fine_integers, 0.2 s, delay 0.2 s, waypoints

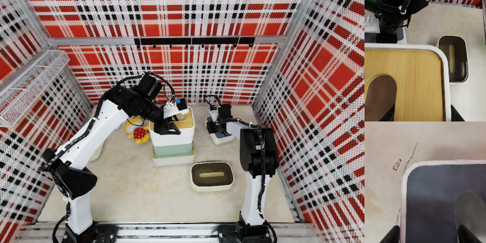R 529 -247 47, 58 17 -80, 30 -96 1, 63. L 329 -44 302, 4 -69 -73, -100 -7 1, 47. Camera -53 -65 795, 64 0 -77, -1 -100 -1
52914,-24746,4701,-28683,-4380,-9604,6323,32890,-4440,30210,18524,-17124,7291,4653

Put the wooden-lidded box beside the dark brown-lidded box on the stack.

52970,-24813,4809,-28567,-4421,-9674,5896,33090,-4441,30210,18475,-17247,7393,767
